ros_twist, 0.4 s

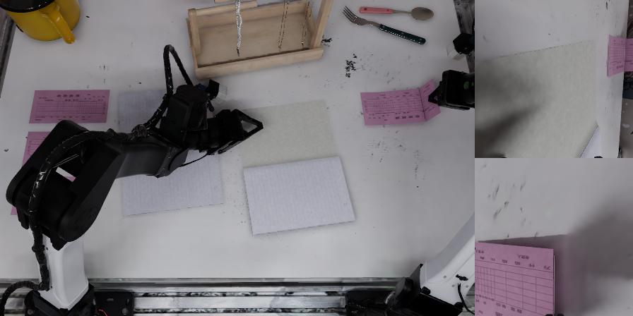R 432 -424 51, 31 30 -90, 0 -95 -31, 0. L 364 -24 32, 29 -82 -50, 0 -52 85, 49. Camera -4 -1 852, 35 1 -94, 0 -100 -1

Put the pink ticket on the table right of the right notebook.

right_twist: {linear: {x: 0.000, y: 0.000, z: 0.001}, angular: {x: 0.00, y: 0.01, z: -0.01}}
right_gripper: {position: 0.000}
left_twist: {linear: {x: 0.001, y: 0.001, z: 0.000}, angular: {x: 0.00, y: 0.00, z: 0.00}}
left_gripper: {position: 0.050}
